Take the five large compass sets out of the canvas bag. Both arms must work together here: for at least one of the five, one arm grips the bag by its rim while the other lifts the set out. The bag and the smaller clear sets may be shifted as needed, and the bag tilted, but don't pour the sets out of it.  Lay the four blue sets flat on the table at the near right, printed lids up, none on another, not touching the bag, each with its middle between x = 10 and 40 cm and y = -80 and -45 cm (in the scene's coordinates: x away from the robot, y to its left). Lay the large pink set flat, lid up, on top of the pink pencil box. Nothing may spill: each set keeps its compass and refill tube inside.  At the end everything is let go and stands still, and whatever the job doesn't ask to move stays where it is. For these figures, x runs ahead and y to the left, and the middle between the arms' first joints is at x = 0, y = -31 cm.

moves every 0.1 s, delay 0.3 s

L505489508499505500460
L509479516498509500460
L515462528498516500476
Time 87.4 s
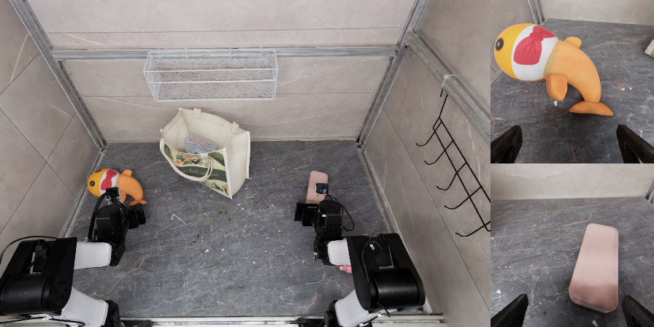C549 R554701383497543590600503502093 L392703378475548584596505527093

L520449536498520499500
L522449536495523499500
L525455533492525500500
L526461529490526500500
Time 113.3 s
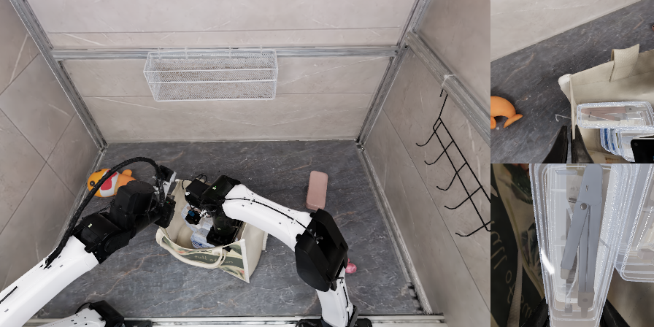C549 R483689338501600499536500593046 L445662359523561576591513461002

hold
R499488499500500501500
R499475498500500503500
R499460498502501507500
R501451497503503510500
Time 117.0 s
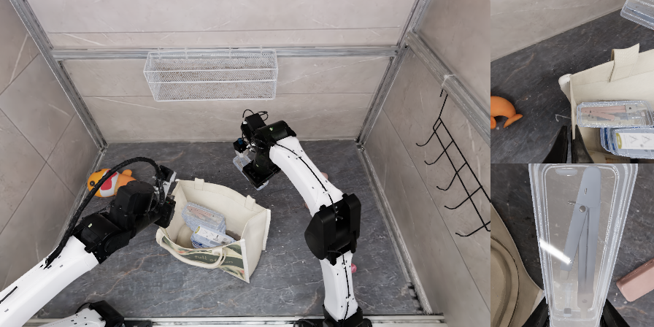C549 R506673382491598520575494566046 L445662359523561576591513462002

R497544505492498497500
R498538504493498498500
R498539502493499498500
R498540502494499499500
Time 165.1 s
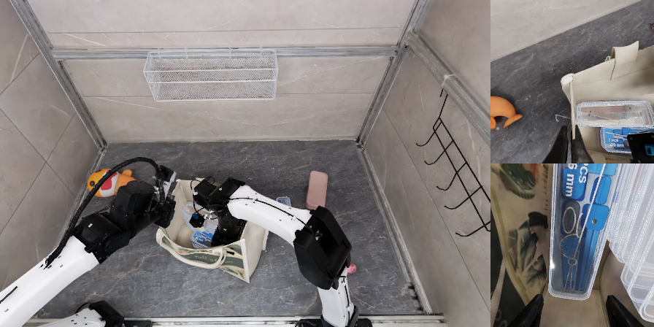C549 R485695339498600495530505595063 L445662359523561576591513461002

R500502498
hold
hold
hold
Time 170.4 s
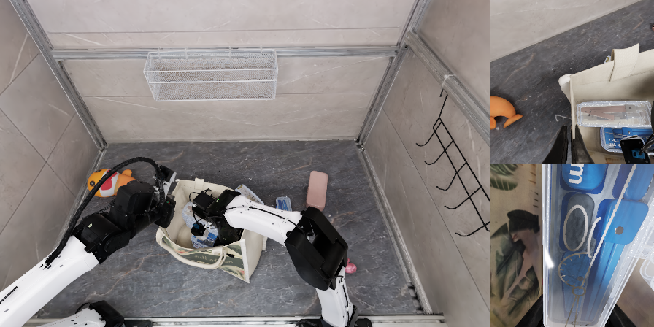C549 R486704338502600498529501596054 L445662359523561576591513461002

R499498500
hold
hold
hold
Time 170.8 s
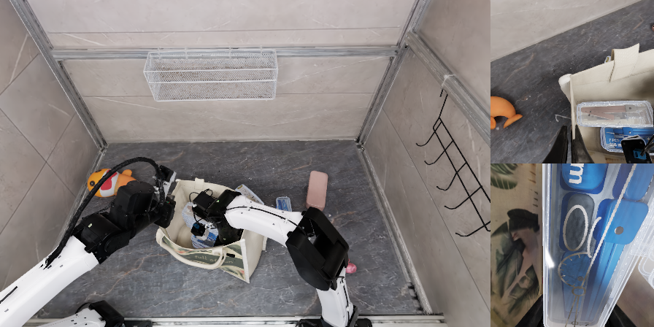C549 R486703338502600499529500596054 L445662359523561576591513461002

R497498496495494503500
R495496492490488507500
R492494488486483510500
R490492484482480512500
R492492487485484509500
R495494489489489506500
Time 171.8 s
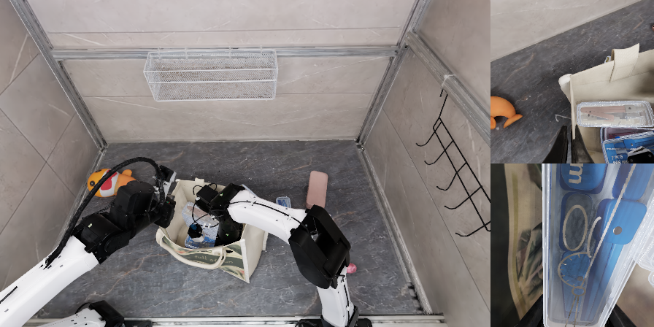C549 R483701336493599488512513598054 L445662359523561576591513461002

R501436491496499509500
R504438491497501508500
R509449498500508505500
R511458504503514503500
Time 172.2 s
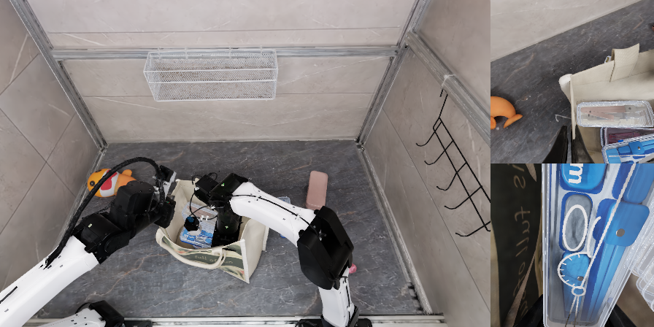C549 R481688337487598488509514599054 L445662359523561576591513461002

R512463507506519503500
R512463510508522503500
R511459511510524505500
R510455510510525507500
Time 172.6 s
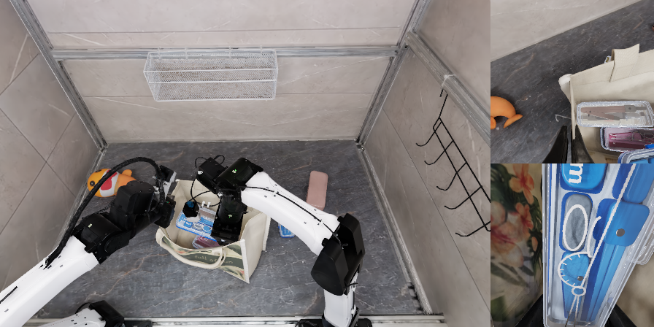C549 R483671336479598493514510598054 L445662359523561576591513461002

R510453508510524510500
R510451507509524512500
R516458507507524512500
R520464507506525512500
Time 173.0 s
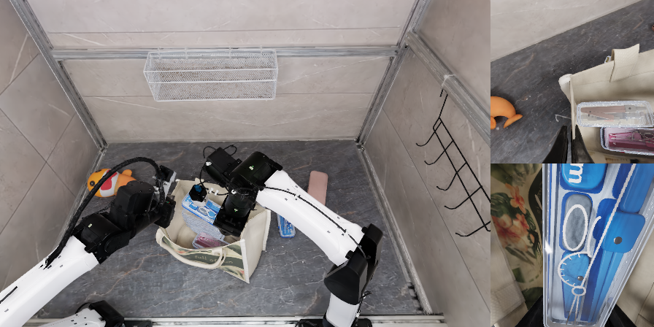C549 R486659338474596508535502594054 L445662359523561576591513461002

R530479508503527509500
R537490509501528507500
R542501512499528505500
R541505514499528505500
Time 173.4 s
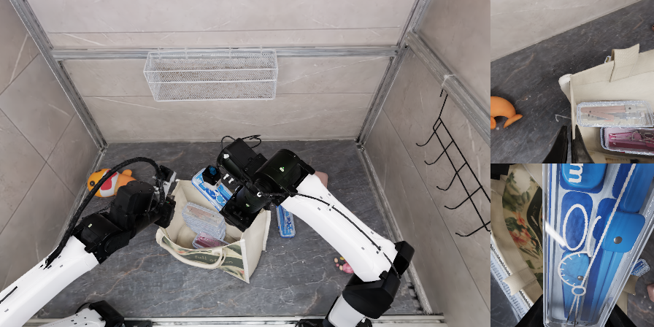C549 R492645338465591522554500584054 L445662359523561576591513461002

R526504514500520504500
R525504513501520505500
R527506513501520505500
R524507512500518504500
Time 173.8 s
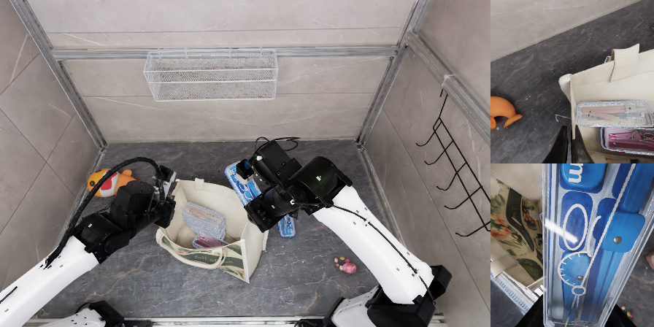C549 R507644338469590530575504567054 L445662359523561576591513461002

R525509510500518503500
R525514508499518502500
R523518507498517501500
R520523504496515500500
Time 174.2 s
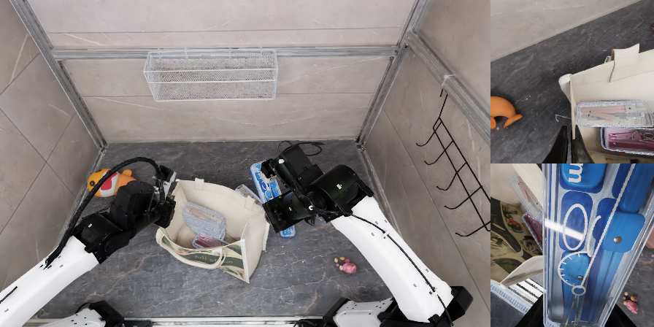C549 R517646338472590534585507551054 L445662359523561576591513461002

R515528501495513499500
R515536499494513498500
R510526502496510499500
R505526502497508499500
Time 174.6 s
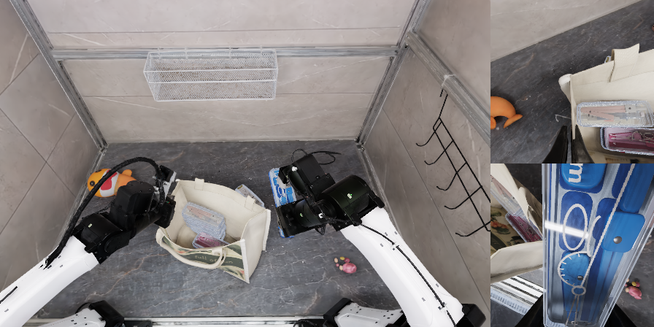C549 R525653336478592533592508537054 L445662359523561576591513461002

R502528501496506498500
R502538496494506496500
R501531498495505497500
R499531497495504497500
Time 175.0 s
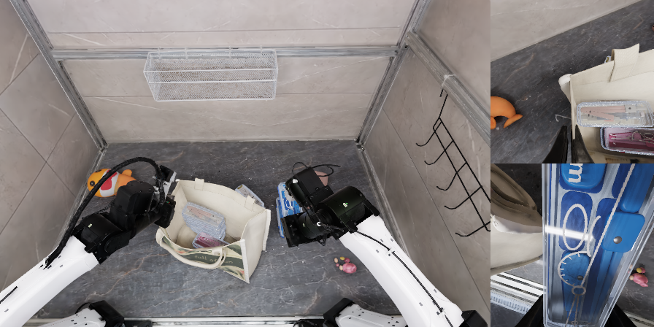C549 R529663333484595527595508529054 L445662359523561576591513461002

R498532497495504497500
R499539493493504496500
R499531495495504497500
R499531495495504497500
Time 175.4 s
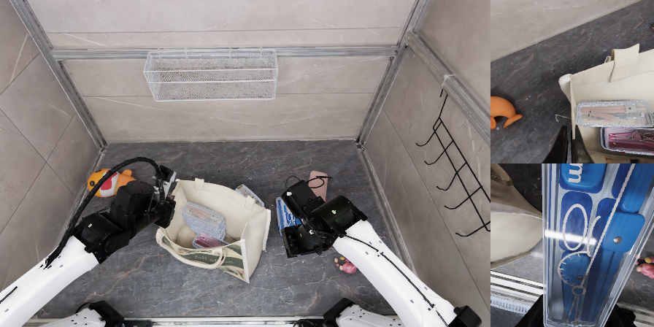C549 R531674329489598519597506524054 L445662359523561576591513461002

R498533495494504497500
R499540491492504496500
R499533493493504497500
R498535494494503497500
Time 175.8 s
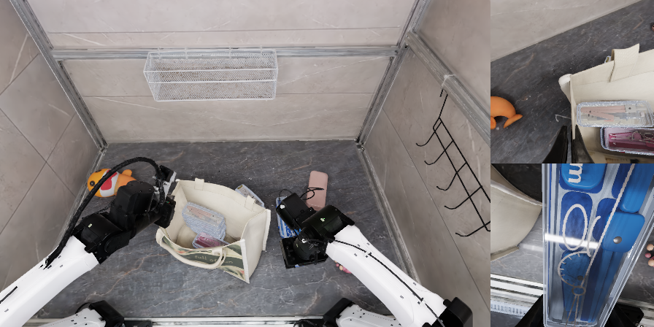C549 R532685325494599511598504521054 L445662359523561576591513461002

R497538495494503498500
R498544493493503497500
R498533496494502498500
R496529500497502499500
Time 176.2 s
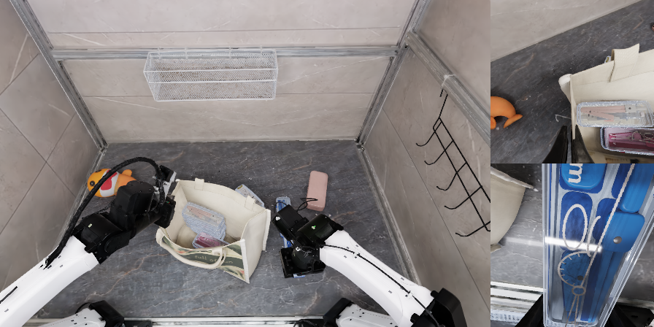C549 R533695321498600505598501518054 L445662359523561576591513461002

R495526503
R496528502
R498526501
R497522502
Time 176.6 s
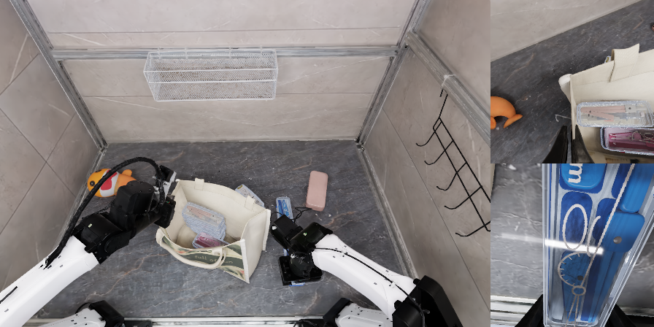C549 R533706319500600500599500516054 L445662359523561576591513461002

R497516502
R498514501
R498513500
R500515499497500499500
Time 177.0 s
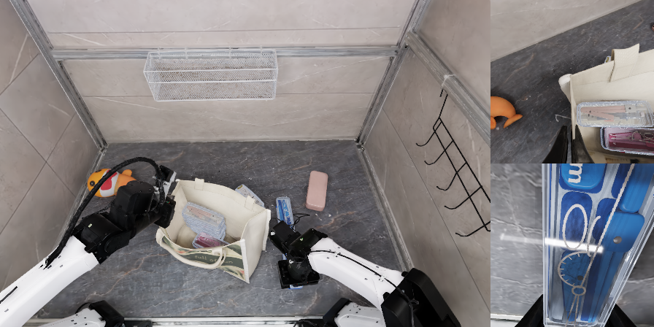C549 R533712319500600500599500515054 L445662359523561576591513461002

R500515498497500499500
R501515499497500499500
R501513499497500499500
R501510499497500498500
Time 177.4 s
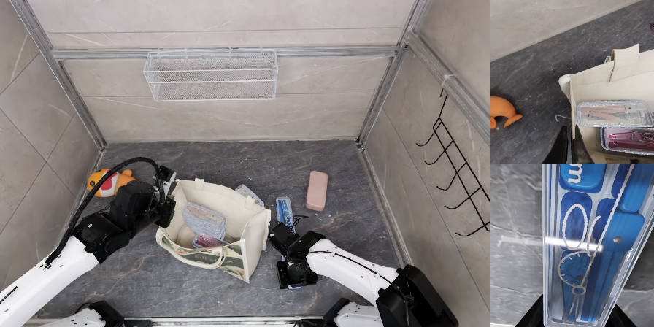C549 R532715319499600501599501515054 L445662359523561576591513461002

R501508499497500498500
R502506498498500498500
R503506498498500498500
R503506497497500498500
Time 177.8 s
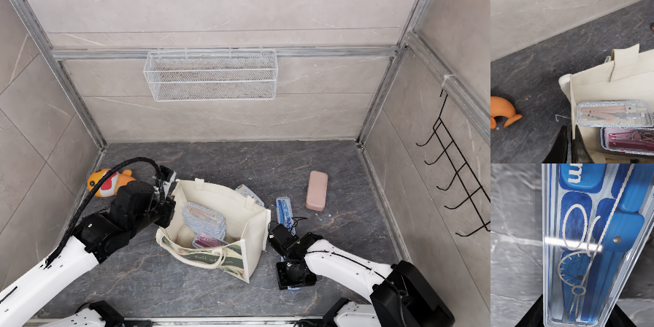C549 R532717319499600500599501515054 L445662359523561576591513461002

R503505497497500498500
R503505498498500498500
R502503498
R501502499
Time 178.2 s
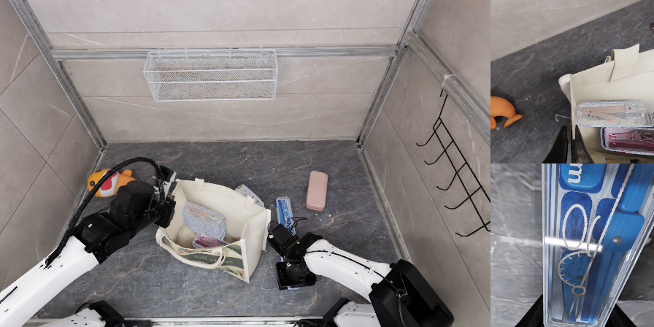C549 R532718319499600500599501515054 L445662359523561576591513461002

hold
hold
R501501499499500499514
R501501499499500500509
R501501499499500500505
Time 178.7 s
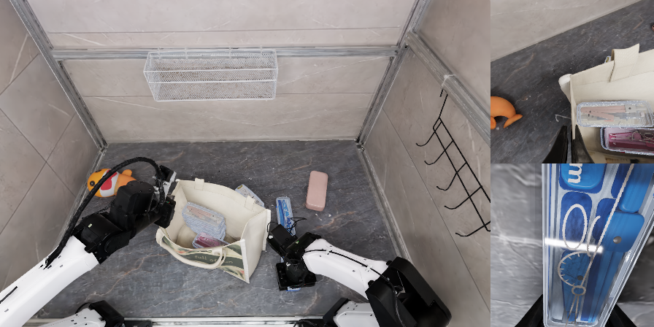C549 R532718319500600499599500515054 L445662359523561576591513461002

hold
hold
hold
hold
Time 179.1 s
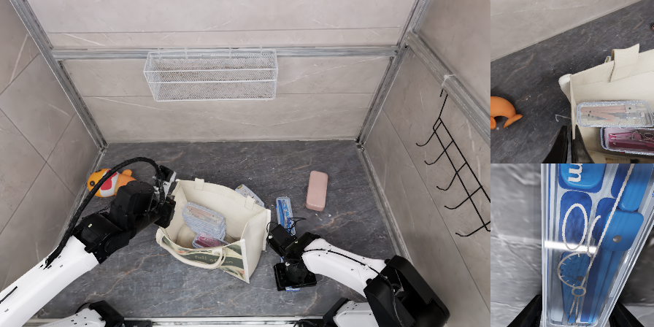C549 R532719319500600499599500515063 L445662359523561576591513461002

R500484500
R500469500
R499449503502499501500
R498437507504498502500
R500432511506496502500
R503432513508494501500
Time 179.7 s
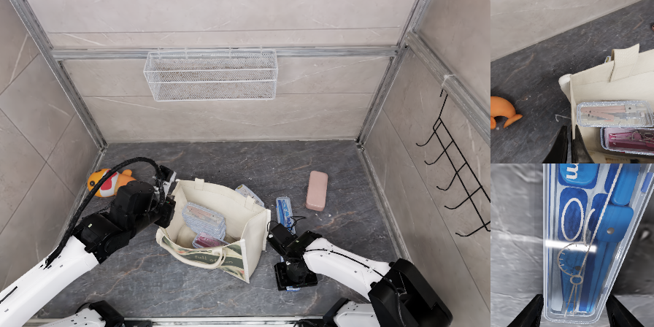C549 R532715319500600499599500515063 L445662359523561576591513461002

R504431517511492501500
R504431520513491502500
R503430522515491503500
R502430523516490503500
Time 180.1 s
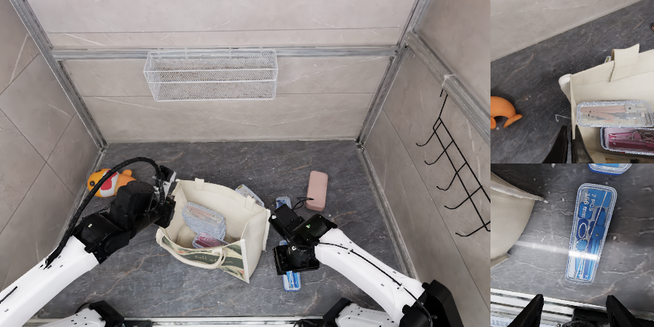C549 R529694325493599509598505519063 L445662359523561576591513461002

R499430523517489503500
R497431524517488503500
R486439522514484503500
R476446520512481502500
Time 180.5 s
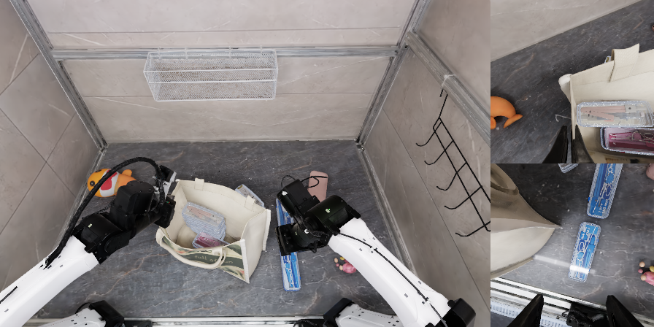C549 R528671333486596524596507527063 L445662359523561576591513461002

R466461513509478500500
R460471506507476500500
R466481501504480500500
R465486500503481500500
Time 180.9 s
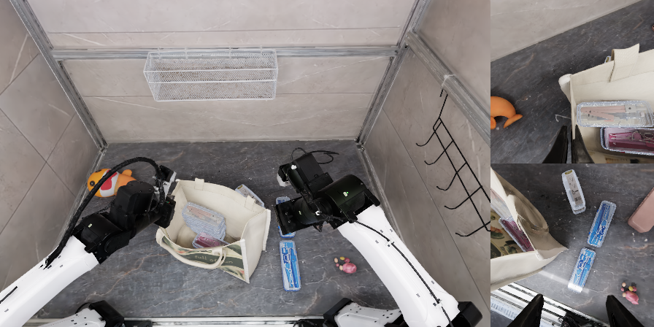C549 R523652341478591536591506541063 L445662359523561576591513461002

R461487499502480500500
R465489498502483500500
R462490498502482500500
R460491497502480500500
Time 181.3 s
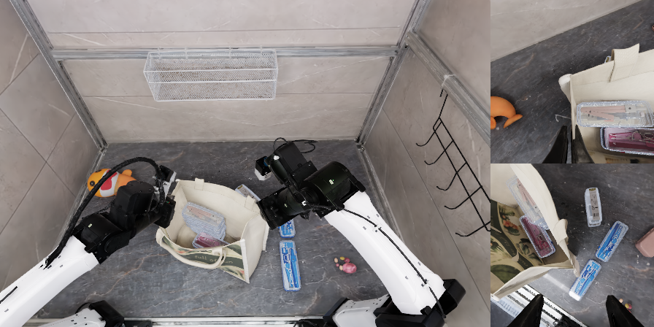C549 R513647342472590534581502559063 L445662359523561576591513461002

R464490497502483501500
R462497498500482499500
R461504497499481497500
R467503498499483498500
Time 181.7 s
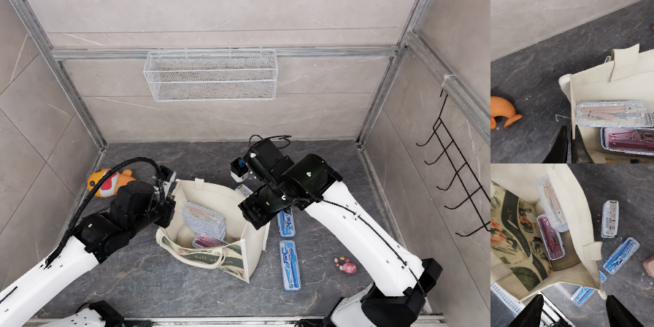C549 R501646341469590529569501573063 L445662359523561576591513461002

R474516497497486495500
R481524498495488492500
R483526498495489492500
R484533499493491490500
